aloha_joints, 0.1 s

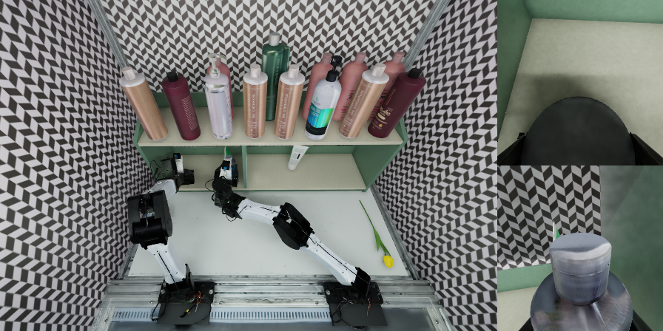R joints 57 155 127 30 63 4, 480 166 166, 99 -11 -2, -11 -99 -7, 58. L joints 13 108 66 -3 6 6, 485 400 86, 70 7 -71, 9 -100 -1, 85. Camera -110 65 899, 63 1 -78, 0 -100 -1
[0.225, 1.878, 1.160, -0.060, 0.097, 0.104, 0.90, 0.994, 2.711, 2.215, 0.519, 1.104, 0.066, 0.61]

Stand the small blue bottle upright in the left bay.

[0.225, 1.931, 1.151, 0.000, 0.102, 0.098, 0.47, 0.991, 2.795, 2.228, 0.503, 1.085, 0.062, 0.18]
